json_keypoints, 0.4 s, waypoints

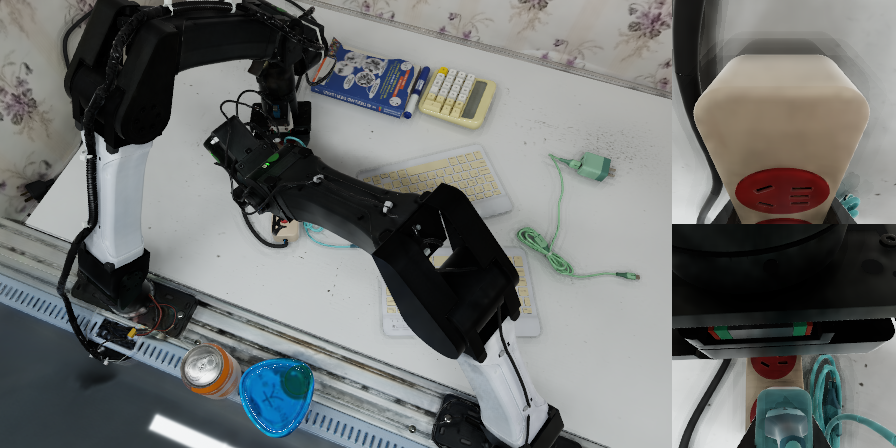R 279 146 62, 61 19 -77, 32 -95 2, 26. L 336 175 29, -19 -9 -98, 37 -93 2, 46. Camera -82 -77 722, 41 15 -90, 35 -94 0
{"right": {"points": [205.8, 123.8, 155.2, 271.3, 168.0, 61.9, 286.1, 124.4, 63.0]}, "left": {"points": [358.5, 186.5, 145.9, 348.2, 144.6, 29.1, 323.7, 205.7, 28.0]}}

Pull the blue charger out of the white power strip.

{"right": {"points": [204.5, 122.1, 188.5, 276.1, 154.8, 97.4, 283.0, 136.0, 98.3]}, "left": {"points": [361.3, 188.3, 135.0, 343.6, 171.7, 17.1, 336.1, 190.3, 17.3]}}
